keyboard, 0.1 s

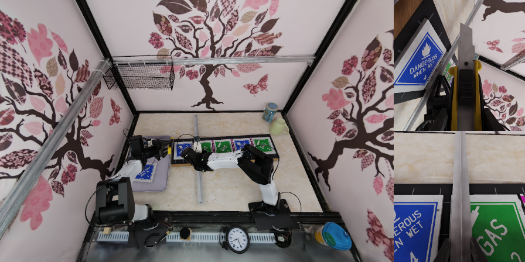R -20 835 496, -6 58 81, 100 1 6, 24. L -173 745 477, 75 34 57, 6 -89 46, 40. Camera 902, -2 79 61, 100 3 0

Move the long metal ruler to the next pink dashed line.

R> x1 L> x40
